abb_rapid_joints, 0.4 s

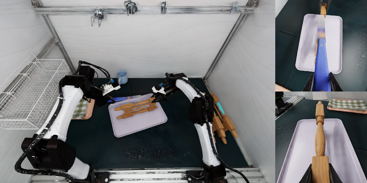R joints 13 145 134 -84 -62 -97, 426 -52 126, -25 85 -46, 96 28 0, 26. L joints -5 92 96 -74 33 57, 336 189 256, 24 -57 -79, -92 -39 0, 26. Camera -58 59 795, 64 -1 -77, -2 -100 0
T_ROB_R: MoveAbsJ [12.6,145.1,133.7,-84.3,-62.4,-96.7], vmax, fine, tool0;
T_ROB_R: g_MoveTo 26.0;
T_ROB_L: MoveAbsJ [-4.8,92.5,95.8,-73.7,33.0,57.1], vmax, fine, tool0;
T_ROB_L: g_MoveTo 26.4;

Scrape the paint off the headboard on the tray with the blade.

T_ROB_R: g_MoveTo 23.2;
T_ROB_L: MoveAbsJ [-4.9,92.5,95.7,-73.5,33.1,57.1], vmax, fine, tool0;
T_ROB_L: g_MoveTo 20.4;
